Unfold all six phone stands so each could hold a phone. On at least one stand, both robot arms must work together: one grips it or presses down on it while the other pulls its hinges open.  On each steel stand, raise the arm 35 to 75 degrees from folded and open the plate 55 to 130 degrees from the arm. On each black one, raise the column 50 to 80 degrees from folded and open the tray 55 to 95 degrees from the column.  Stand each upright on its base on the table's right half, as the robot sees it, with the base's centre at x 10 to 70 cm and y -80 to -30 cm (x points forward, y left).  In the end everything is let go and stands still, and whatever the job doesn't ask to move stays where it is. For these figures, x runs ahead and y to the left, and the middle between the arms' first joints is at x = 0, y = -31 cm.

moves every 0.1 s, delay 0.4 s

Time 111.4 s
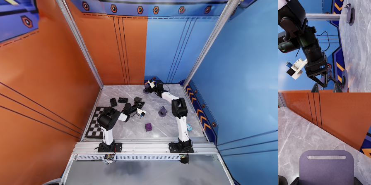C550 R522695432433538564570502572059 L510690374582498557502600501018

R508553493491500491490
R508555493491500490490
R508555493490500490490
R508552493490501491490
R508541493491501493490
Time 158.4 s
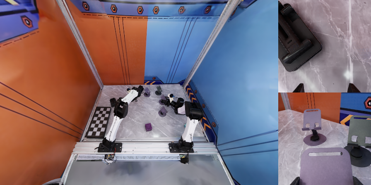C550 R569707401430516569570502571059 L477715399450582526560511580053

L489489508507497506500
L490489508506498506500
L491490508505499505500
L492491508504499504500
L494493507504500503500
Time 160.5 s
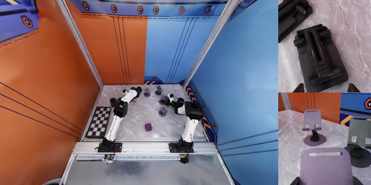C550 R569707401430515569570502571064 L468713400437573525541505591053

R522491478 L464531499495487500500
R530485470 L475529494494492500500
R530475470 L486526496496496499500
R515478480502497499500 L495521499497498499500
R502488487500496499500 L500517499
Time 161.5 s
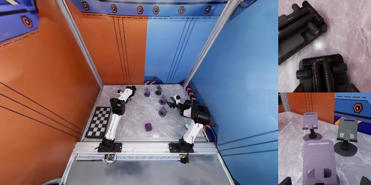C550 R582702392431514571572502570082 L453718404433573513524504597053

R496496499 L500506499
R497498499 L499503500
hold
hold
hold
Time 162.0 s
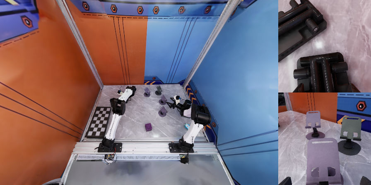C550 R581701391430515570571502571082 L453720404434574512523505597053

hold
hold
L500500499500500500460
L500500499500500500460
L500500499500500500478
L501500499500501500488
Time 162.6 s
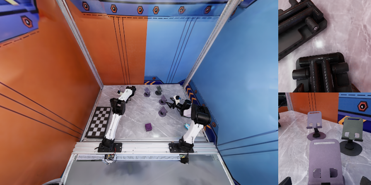C550 R580701391430515569570502571082 L453720405434574512523505597053

L500489501500502500488
L500478502500503500488
L498472514500513500490
L495466527500523500490
L492470539502532500490
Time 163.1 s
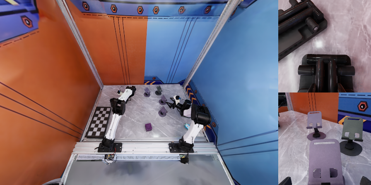C550 R580701391430515569570502571082 L453720405434574512522505597025

L492471549504537499490
L496481549507532499490
L501492548508527499490
L505497535508518499490
L508500523506512499490
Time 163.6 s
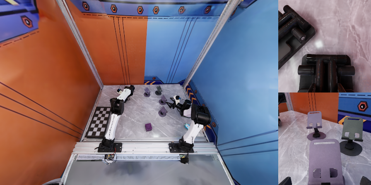C550 R580701391430515569570502571082 L449719408438576521544512589024

L508498513504508498490
L507498508502506498490
L507498505501505498490
L506497503500505498490
L506497502500504498490
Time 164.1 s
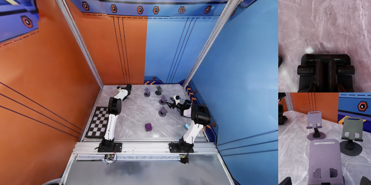C550 R580701391430515569570502571082 L448720418443574536560507580025

L506497502500504498490
L505497501500503498490
L504497500500502498490
L504497500
L504497500
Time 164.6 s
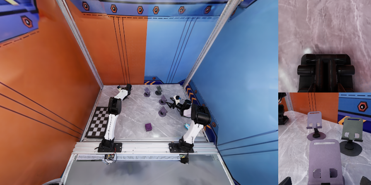C550 R580701391430515569570502571082 L448720419444574538561507579025

L503498500
L501497499
L500498500500500500539
L499498500501500500539
L498497500501499501525
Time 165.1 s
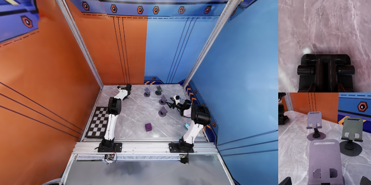C550 R580701391430515569570502571082 L449720419446575539563506578025

L498496501
L499484500
L500472499
L511459490507498507500
L523447483513498512500
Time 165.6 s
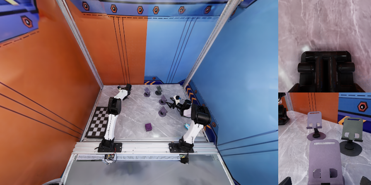C550 R580701391430515569570502571082 L450721419448576538564505577062

L534459475520498519522
L539476473526497524522
L529494478525495523512
L518501486523493519500
L504492499520492512500
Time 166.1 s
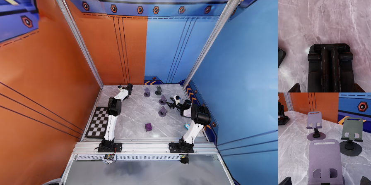C550 R580701391430515569570502571082 L456712412443571542566509575072

L492490506517492507500
L489494506511493505500
L491498504508495504500
L491498503506495504500
L492499503505495504500
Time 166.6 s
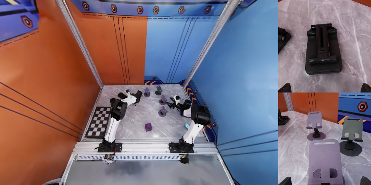C550 R580701391430515569570502571082 L468713404433551554565507575084

L493501502504496503500
L495503501502498502500
L498504501
L500504500
L500505499
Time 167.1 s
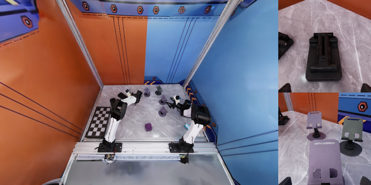C550 R580701391430515569570502571082 L466711405429546554562504578084

L500505499
L500503499
hold
hold
hold
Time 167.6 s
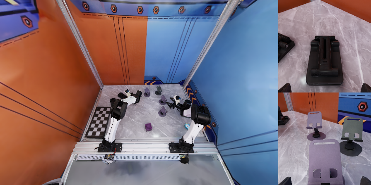C550 R580701391430515569570502571082 L465712406428544554562503579084

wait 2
L496507504500500501500
L492515508502501503500
L483522516503501504500
L476526522503501505500
L478516524504501504500
L483506523505501502500
L494496516505502500500
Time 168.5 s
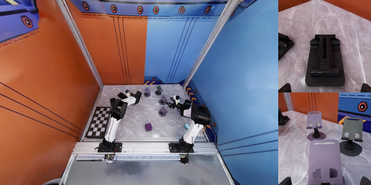C550 R580701391430515569570502571082 L463717407428543555562505578084

L502494511504502500500
L505496506502502500500
L505497504
L504498503
L504498503
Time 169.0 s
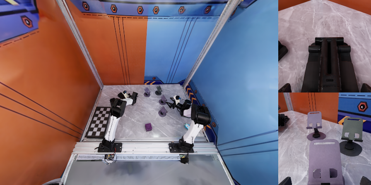C550 R580701391430515569570502571082 L455722413426539555562505579084

L504498502
L503499502
L503499502
L502499501
hold
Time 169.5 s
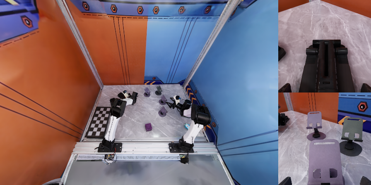C550 R580701391430515569570502571082 L455722413427539556562505578084

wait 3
R492489497496501504512 L500499501501500499460
R484479494493502507512 L500500501501500499460
R465465486486503516506 L500500501501500499467
R452458482479505522500 L501500500500500499485
R441461478470507530500 L501487500500500499485
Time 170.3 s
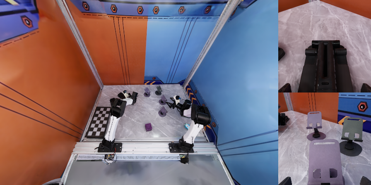C550 R580701391430515570571503571087 L455722414427539556562505578066

R439466478464509534500 L501475499500500499485
R440473478458511538500 L508456487507502493490
R442479480455513540500 L515438475514505487490
R443481481453514541500 L525424460523508478490
R444482483452515541500 L533416456531509470490
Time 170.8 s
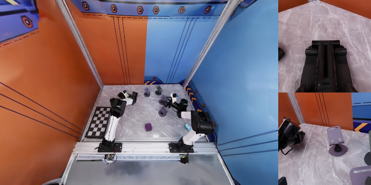C550 R557683381426511566566532569093 L455721414427539556562506578048

R445481484453516539500 L536422456535510463490
R445476487455517538500 L536433455534511460490
R446470490461517535500 L534443455531512457490
R448469491464517533500 L535447455529513455490
R461476495471516526500 L536445455527514453490
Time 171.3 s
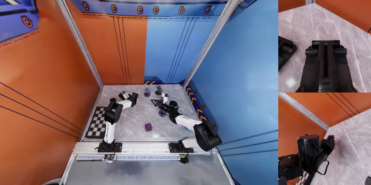C550 R526673367424512564541585533093 L464701398443543570568478569048

R470485500477514519500 L537443455526514451490
R487499507484512510500 L537442452522515450490
R498505511489510505500 L537442449519516450490
R503505511494507502500 L536443448515516452490
R502502509497505501500 L534445448512516455490
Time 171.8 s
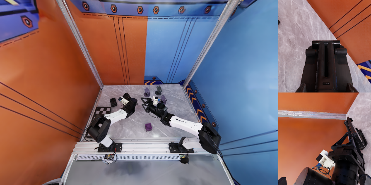C550 R501659356426510566508600494093 L478683377478539589554429545048

R500500508498503500500 L526454458509513464490
R499500507 L518465466505509472490
R499499505 L508480481503505483490
R499499503 L502489490501502490490
L497491496502500493490
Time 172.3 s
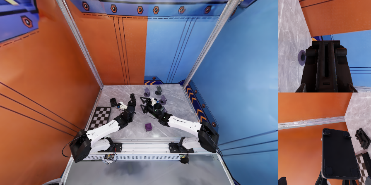C550 R502661358431513571504599485093 L493661356516524596515403521048

L496490496502500494490
L496489497503500494490
L496489497503500495490
L497490497503500496490
L498493498502500497490
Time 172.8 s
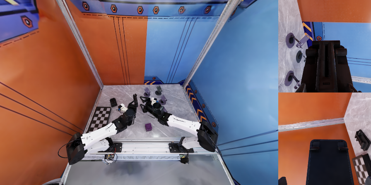C550 R501661359431514571504599484093 L495658351522522595506402521048

L499495499502500497490
L500497500
hold
hold
hold
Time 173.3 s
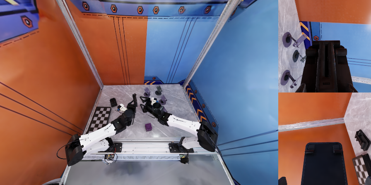C550 R501661359431514571504599484093 L494656351522519596502402519048

hold
hold
hold
L508501494500503501490
R499500499 L515501489500506501490
